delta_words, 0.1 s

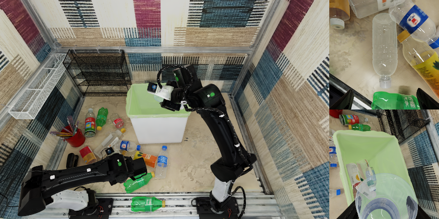R -2 501 459, -52 63 57, 26 -52 81, 64. L -211 797 248, -25 89 38, 82 -2 58, 85. Camera 914, 0 79 61, 100 0 0

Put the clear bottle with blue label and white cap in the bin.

R left 32 down 24 away 52 tipnear 13 cw 5 tipleft 19 close 33 L left 6 down 1 away 3 tipaway 1 ccw 1 tipleft 3 open 1
